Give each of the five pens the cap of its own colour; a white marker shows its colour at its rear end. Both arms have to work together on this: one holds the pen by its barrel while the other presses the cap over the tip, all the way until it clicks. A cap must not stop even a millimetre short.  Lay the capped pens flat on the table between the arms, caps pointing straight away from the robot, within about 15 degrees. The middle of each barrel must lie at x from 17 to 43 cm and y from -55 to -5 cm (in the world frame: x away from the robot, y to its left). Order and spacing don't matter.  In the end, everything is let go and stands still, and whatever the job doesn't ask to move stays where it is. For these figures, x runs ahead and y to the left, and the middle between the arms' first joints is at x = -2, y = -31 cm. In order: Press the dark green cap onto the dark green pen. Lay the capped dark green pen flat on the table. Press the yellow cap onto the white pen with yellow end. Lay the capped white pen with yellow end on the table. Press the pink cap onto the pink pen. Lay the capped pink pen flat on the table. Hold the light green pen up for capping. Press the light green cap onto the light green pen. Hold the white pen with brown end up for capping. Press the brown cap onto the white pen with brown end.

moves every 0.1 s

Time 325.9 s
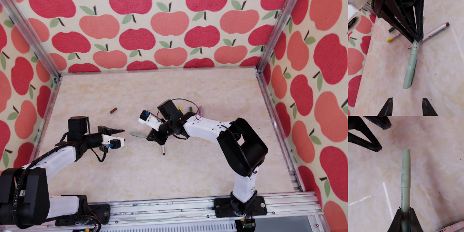C558 R473711359429569512536522591010 L449704359575549544508560421036

R534506563516561496491 L440534581458452499494
R536519567517565495491 L437533581458450496494
R538515568516566494491 L440532575460452492500
R540508568516567493491 L443531569462454489500
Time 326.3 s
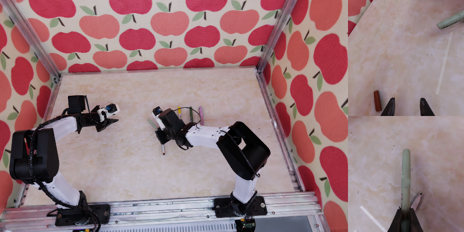C558 R486720373457574552581506558010 L434711387561562550546523415031

R538503561514560493491 L452528552469461490500
R534497554513553494491 L460526539474467492500
R527501539511539496491 L472521520482477497500
R523509526508528496491 L479517512488484501500
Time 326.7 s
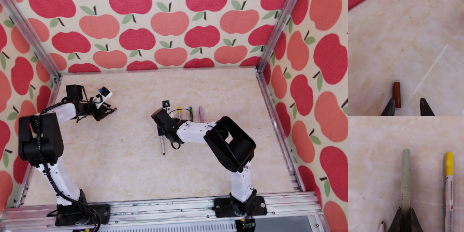C558 R495722385490571570599497517010 L426715399557565550568497427031

R517514516506517497491 L483515505492489505500
R510513512505511498491 L484514505495492507500
R505505512506507499491 L484513506496494508500
R505505510505505499491 L483513506497494509500
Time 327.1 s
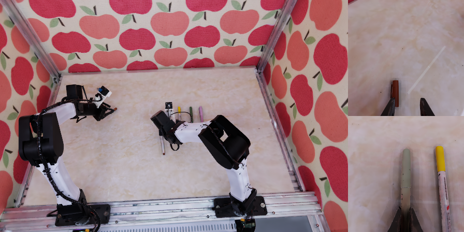C558 R498726387497569572600496508010 L426716399556566549571492430031

R505504508504504498491 L483513506498494509500
R505504507503504498491 L485513504498495509500
R506504506503504498491 L488510504499496507500
R506504506503504498491 L491506503499497506500
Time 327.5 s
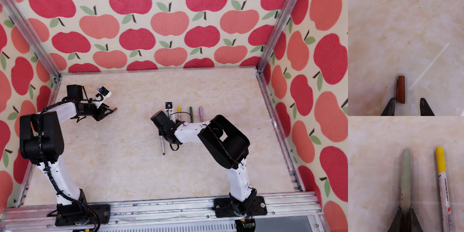C558 R498726387497569573600496507010 L423719400551570550573494432031

R506503506503503497491 L494502503500498504500
R505503505502503497491 L496500502
R504502503501502498531
R503502502500501498531
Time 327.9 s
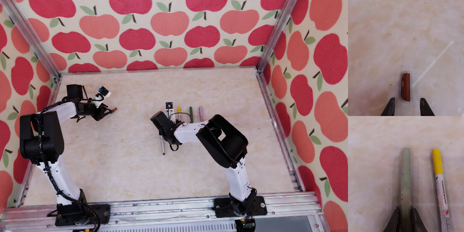C558 R499727388500567574600494505028 L422719400548572551575497434031

R502501501500500499523
R500498501
R499498500
R499498500
